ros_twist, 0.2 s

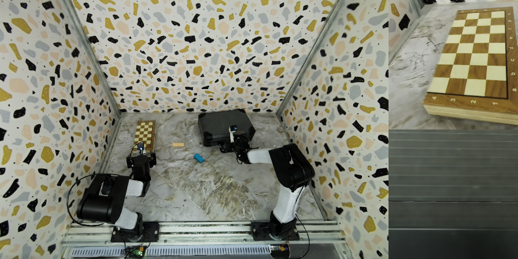R 465 -171 58, 78 11 -61, 15 -99 2, 46. L 352 336 101, 89 32 -32, 29 -95 -15, 98. Camera -136 69 877, 65 -2 -76, -1 -100 2

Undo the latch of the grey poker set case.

right_twist: {linear: {x: 0.017, y: 0.004, z: -0.008}, angular: {x: 0.00, y: 0.00, z: 0.00}}
right_gripper: {position: 0.046}
left_twist: {linear: {x: 0.000, y: 0.000, z: 0.000}, angular: {x: 0.00, y: 0.00, z: 0.00}}
left_gripper: {position: 0.098}
